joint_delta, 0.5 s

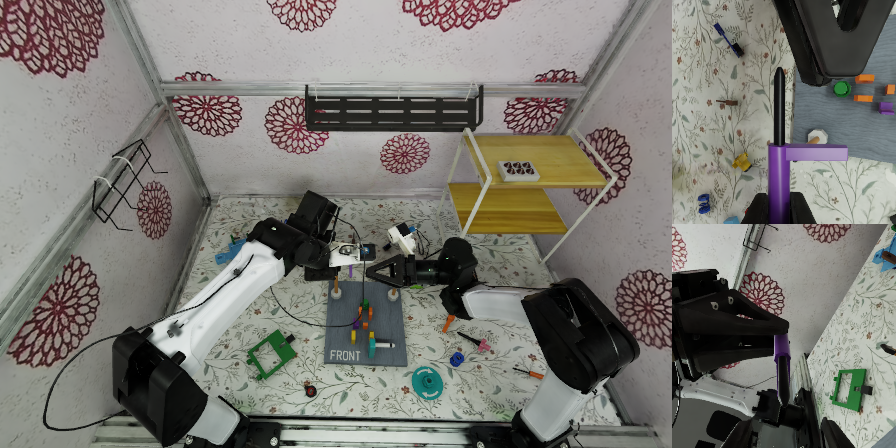R joints 24 104 46 59 -66 68, 305 4 214, -2 100 0, 40 1 -92, 42. L joints -31 88 83 -54 7 61, 322 88 233, 39 -37 -84, -91 -1 -41, 11. Camera -74 76 833, 65 2 -76, 2 -100 -1

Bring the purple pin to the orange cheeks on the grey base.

R502511511513501506499 L500500500500500500489
